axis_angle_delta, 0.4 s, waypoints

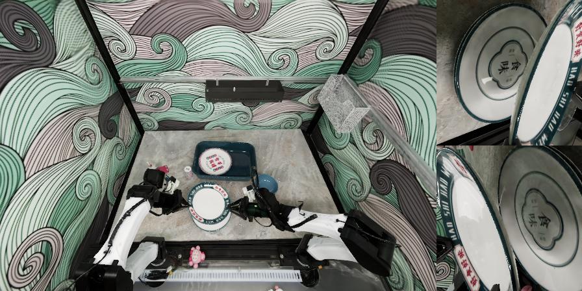R 171 -4 100, 22 85 -47, -20 -43 -88, 24. L 169 189 141, 14 -63 -76, 17 -74 65, 3. Camera -125 53 884, 65 0 -76, 0 -100 0

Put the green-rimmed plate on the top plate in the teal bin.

right position: -0.3 0.4 -0.1; rotation: 0.01 0.38 0.93 1.4; gripper: 2.5
left position: 0.0 0.0 0.0; rotation: -0.19 0.51 0.84 0.1; gripper: 0.0
